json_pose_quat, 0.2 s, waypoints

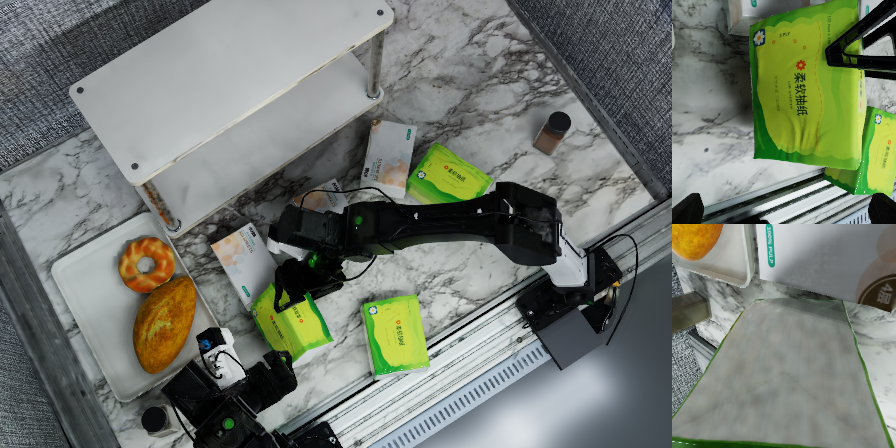R 229 151 117, -14 66 -74, -5 -75 -66, 56. L 144 251 170, 32 -48 -82, -7 -87 48, 90. Camera -46 227 1465, 25 -15 -96, -52 -85 0
{"right": {"position": [0.229, 0.151, 0.117], "rotation": [0.354, -0.932, -0.002, 0.075], "gripper": 0.056}, "left": {"position": [0.144, 0.251, 0.170], "rotation": [0.251, 0.954, 0.004, 0.166], "gripper": 0.090}}

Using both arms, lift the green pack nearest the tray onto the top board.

{"right": {"position": [0.227, 0.144, 0.125], "rotation": [0.367, -0.929, 0.005, 0.053], "gripper": 0.038}, "left": {"position": [0.144, 0.252, 0.170]}}
